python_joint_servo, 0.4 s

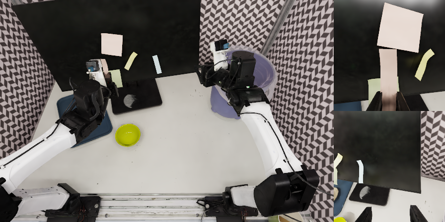R joints 8 78 75 -18 -23 5, 414 -181 348, 81 49 -33, 45 -87 -21, 45. L joints -32 72 55 8 -32 -8, 393 167 321, 99 1 -14, 2 -100 6, 17. Camera -114 -46 861, 55 -1 -84, 0 -100 1
right.servo_j([0.134, 1.353, 1.311, -0.307, -0.396, 0.084])
right.gripper.move(0.045)
left.servo_j([-0.567, 1.263, 0.961, 0.147, -0.563, -0.140])
left.gripper.move(0.017)

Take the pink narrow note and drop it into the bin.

right.servo_j([0.329, 1.318, 1.259, -0.179, -0.372, 0.174])
left.servo_j([-0.583, 1.143, 0.925, 0.041, -0.319, -0.053])
left.gripper.move(0.011)
